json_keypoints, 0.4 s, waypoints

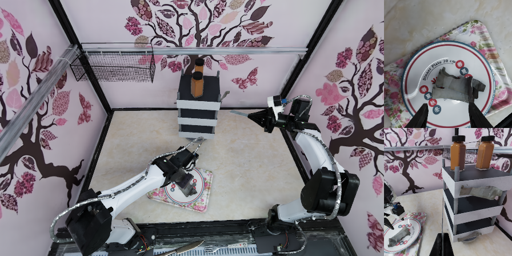R 364 -226 333, 34 94 -7, 94 -35 -3, 2. L 213 72 108, 26 -26 -93, -72 -69 -1, 50. Camera -112 80 870, 62 -7 -78, -9 -100 2
{"right": {"points": [323.1, -338.3, 341.2, 354.0, -222.1, 333.1, 374.4, -229.6, 332.5]}, "left": {"points": [182.1, 103.2, 219.6, 187.8, 48.1, 107.5, 238.5, 96.7, 108.2]}}

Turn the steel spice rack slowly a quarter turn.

{"right": {"points": [322.9, -338.3, 341.1, 354.7, -222.4, 333.0, 373.4, -229.3, 332.4]}, "left": {"points": [196.2, 33.4, 221.3, 260.9, -17.3, 127.0, 289.5, 46.0, 139.0]}}
